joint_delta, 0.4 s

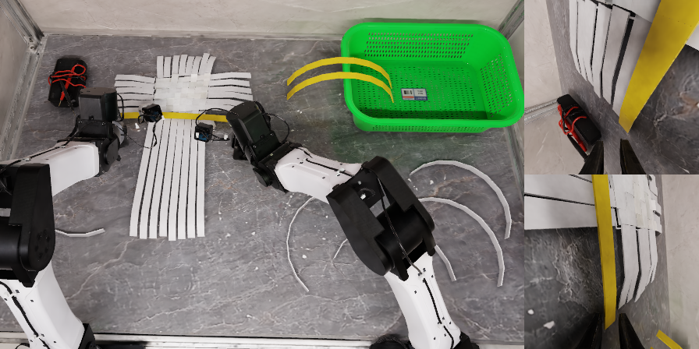R joints 39 134 86 9 16 -56, 495 34 25, 75 25 -61, 65 -17 74, 13. L joints -2 116 62 10 -18 77, 506 333 39, 71 27 -65, -63 -19 -76, 13. Camera 4 -2 859, 40 -1 -92, 0 -100 1

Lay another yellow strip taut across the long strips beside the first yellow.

R479383392503490508504 L490418442468508476505
